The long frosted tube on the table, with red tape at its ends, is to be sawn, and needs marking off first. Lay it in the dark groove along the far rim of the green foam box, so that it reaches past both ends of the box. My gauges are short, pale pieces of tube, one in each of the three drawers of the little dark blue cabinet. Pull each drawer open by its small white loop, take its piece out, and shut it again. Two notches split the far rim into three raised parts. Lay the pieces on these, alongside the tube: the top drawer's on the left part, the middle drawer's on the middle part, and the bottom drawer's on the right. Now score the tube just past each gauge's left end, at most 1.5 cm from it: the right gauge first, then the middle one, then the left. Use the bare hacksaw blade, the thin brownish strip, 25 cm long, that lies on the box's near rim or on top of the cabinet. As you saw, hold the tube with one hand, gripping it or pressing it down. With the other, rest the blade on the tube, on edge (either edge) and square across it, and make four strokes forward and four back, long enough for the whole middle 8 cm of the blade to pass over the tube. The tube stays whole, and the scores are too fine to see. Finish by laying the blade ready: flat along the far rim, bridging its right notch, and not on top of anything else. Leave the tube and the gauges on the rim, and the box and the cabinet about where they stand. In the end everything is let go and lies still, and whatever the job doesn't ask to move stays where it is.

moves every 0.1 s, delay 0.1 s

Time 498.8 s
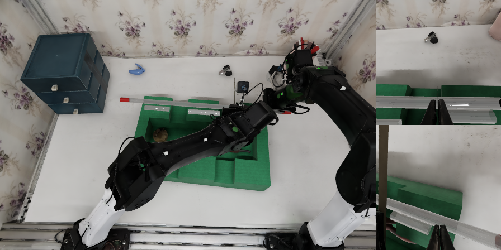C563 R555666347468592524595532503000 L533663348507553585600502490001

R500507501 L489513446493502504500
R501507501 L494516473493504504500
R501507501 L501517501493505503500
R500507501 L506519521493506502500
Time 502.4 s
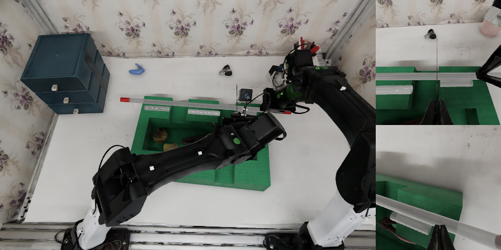C563 R555666348468592525595532503000 L532655336509555583599501488001

R501507500 L500503500
R501507500 L500503500
R501507500 L500503500
R501507500 L500503500
R501507500 L500503500
R501507500 L500503500
R501507500 L500503500
R501507500 L500503500
R501507500 L500503500
R501507500 L500503500
R501507500 L500503500
R501507500 L500503500
R501507500 L500502500
R501507500 L485500501
R501507500 L470498502
R501507500 L458494503
R501507500 L456483506502500497500
R501507500 L460476506504501494500
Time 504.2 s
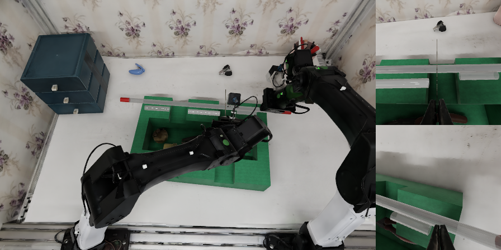C563 R555666348468592525595532503000 L520659336504557582599506490001

R501507500 L463480504504502494500
R501507500 L463487503503503496500
R501507500 L463491504503503497500
R501507500 L465492504503503497500
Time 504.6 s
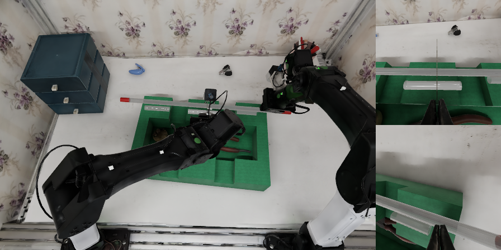C563 R555666348468592525595532503000 L507657337505556582600504491001

R501507500 L479490503503503496500
R501507500 L485491503503504496500
R501507500 L488495503503504496500
R501507500 L485499502502503497500
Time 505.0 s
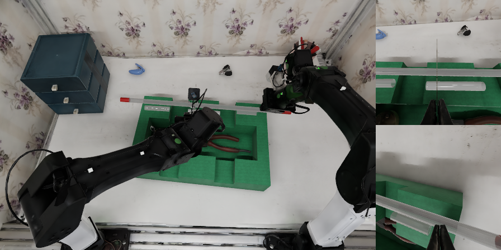C563 R555666348468592525595532503000 L497657338505556583600504491001

R501507500 L486498503502503497500
R501507500 L490495503503503497500
R501507500 L496492502503503497500
R501507500 L499493502503503497500
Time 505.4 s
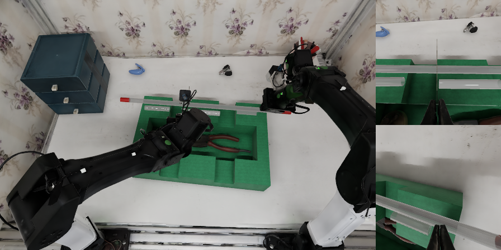C563 R555666348468592525595532503000 L492660339505556582600504491001

R501507500 L500495502503503497500
R501507500 L498498502502502497500
R501507500 L497499502502502497500
R501507500 L498499502503502497500
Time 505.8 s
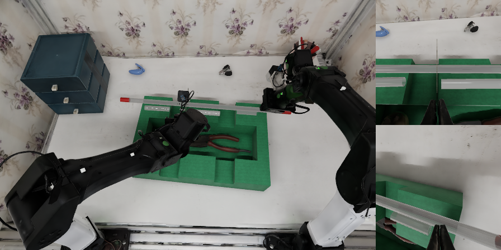C563 R555666348468592525595532503000 L491661340506556582599504490001

R501507500 L499498502503502497500
R501507500 L500495501502502498500
R501507500 L500495501
R501507500 L500495500
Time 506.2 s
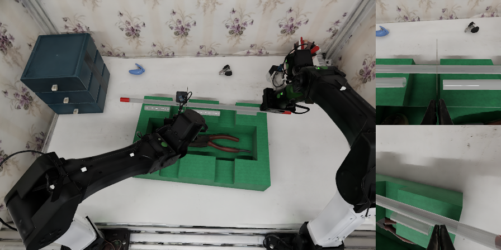C563 R555666348468591525595532503000 L490662340507555583599503490001

R501507500 L501495500
R501507500 L501495500
R501507500 L501495500
R501507500 L500495500
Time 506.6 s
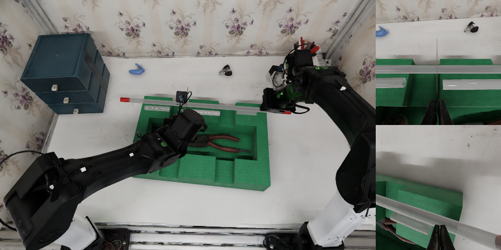C563 R555666348468591525595532503000 L490662340508555583599503489001

R501507500 L500496500
R501507500 L500498500
R501507500
R501507500
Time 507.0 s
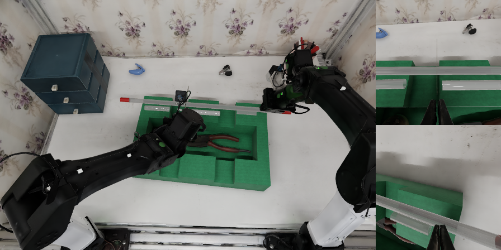C563 R555666348468591525595532503000 L490661340509555583599501488001

R501507500
R501507500 L500510500
R501507500 L501520500499500502500
R501507500 L500523498497500503500
R501507500 L500524497496500504500
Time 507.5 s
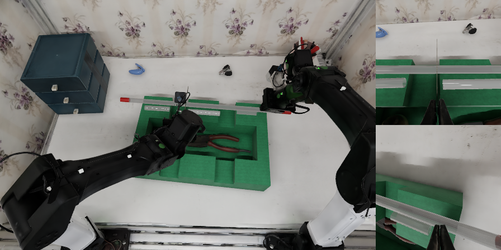C563 R555666348468591525595532503000 L490662340509554584599501488001

R501507500 L500521498495501504500
R501507500 L501520498494501505500
R501507500 L504518512494503504500
R501507500 L508517527495504504500
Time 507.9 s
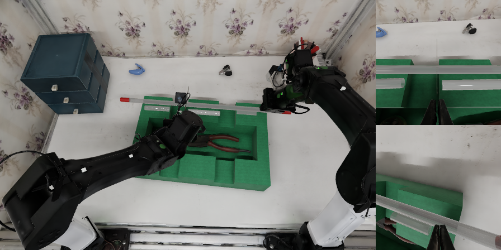C563 R555666348468591525595532503000 L490662341509554584599501488001

R501507500 L507517524495503503500
R501507500 L506519528495503504500
R501507500 L506521530494503505500
R501507500 L505523537493503505500
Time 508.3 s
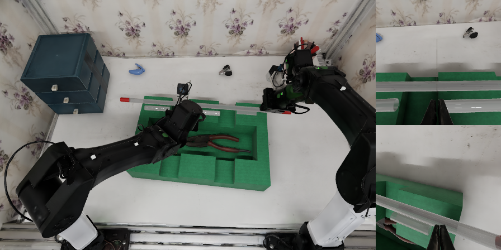C563 R555666348468591525595532503000 L492663351510554584599501487001

R501507500 L503523540493502505500
R501507500 L502524539493501505500
R501507500 L503524537493501505500
R501507500 L501520508494500504500
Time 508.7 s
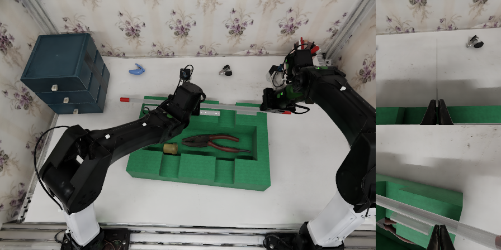C563 R555666348468591525595532503000 L493664364510554583599501488001

R501507500 L497516479495498503500
R501507500 L495513460496497502500
R501507500 L492514450495497503500
R501507500 L493515449495497504500
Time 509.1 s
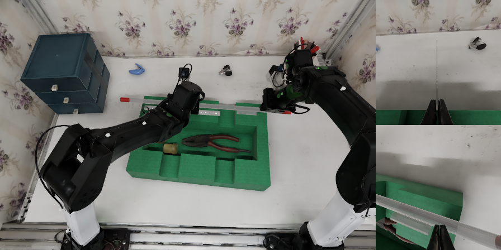C563 R555666348468591525595532503000 L492663360509554584599501489001

R501507500 L491516450495497504500
R501507500 L490517450494498505500
R501507500 L489519449493499505500
R501507500 L489519452492499506500
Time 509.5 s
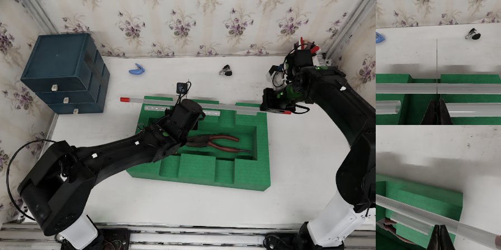C563 R555666348468591525595532503000 L490663346509553584599501489001

R501507500 L496519480493500505500
R501507500 L503518507494502504500
R501507500 L508517525495503503500
R501507500 L508519536495503503500
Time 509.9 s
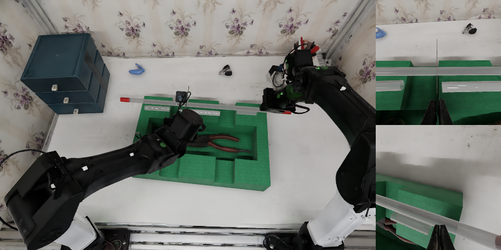C563 R555666348468591525595532503000 L491663344509554584599501488001

R501507500 L507521539494504504500
R501507500 L505523540493504505500
R501507500 L505523541493503505500
R501507500 L504524540493502505500
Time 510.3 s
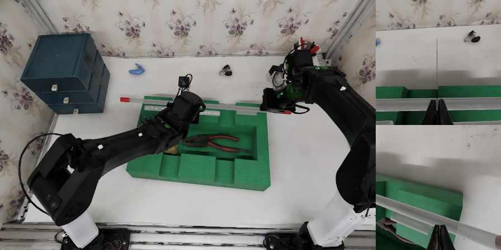C563 R555666348468591525595532503000 L492663357510554583599501487001

R501507500 L504524538493501505500
R501507500 L500520508495499504500
R501507500 L497516480496498503500
R501507500 L495513459496497503500
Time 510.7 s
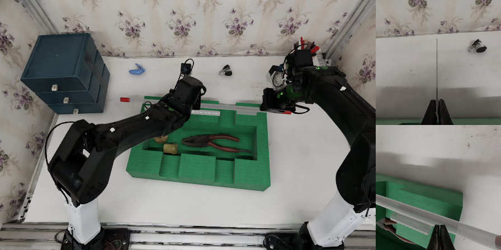C563 R555666348468591525595532503000 L493664367509554584599501488001

R501507500 L492514450495497503500
R501507500 L493515449494497504500
R501507500 L490516450494497504500
R501507500 L489517450494498505500
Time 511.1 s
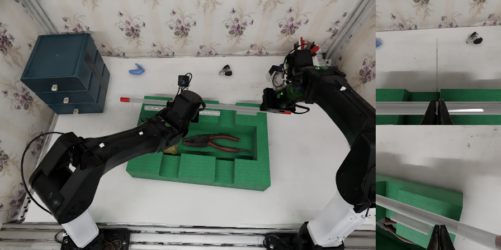C563 R555666348468591525595532503000 L492663354509554584599501489001

R501507500 L488518449493498505500
R501507500 L489519452492499506500
R501507500 L496518481493500505500
R501507500 L503518507494502504500
